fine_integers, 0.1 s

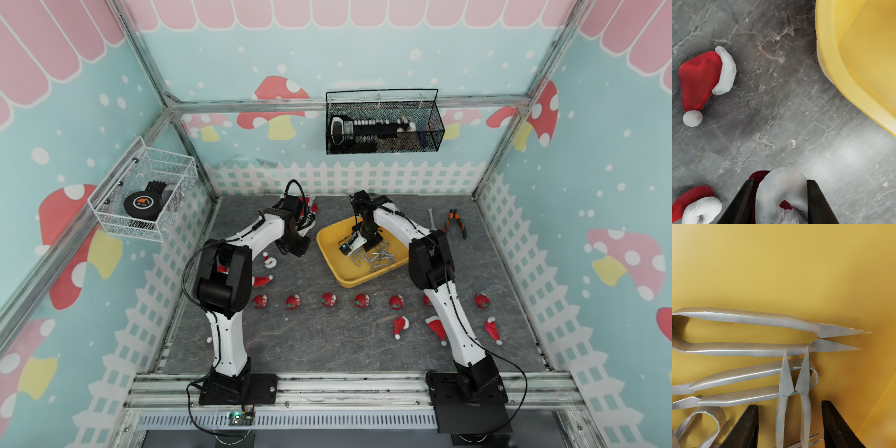R 468 -61 19, 9 8 -99, 79 60 12, 41. L 412 171 74, 22 -12 -97, -49 -87 0, 33. Camera -121 42 884, 63 0 -78, -1 -100 0
46774,-6121,1898,13733,27674,1758,4083,41246,17066,7350,29540,-7799,3815,3250

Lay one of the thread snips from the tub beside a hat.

47078,-5975,1580,13776,27714,2173,3578,41067,17004,7169,29558,-7750,3773,2774
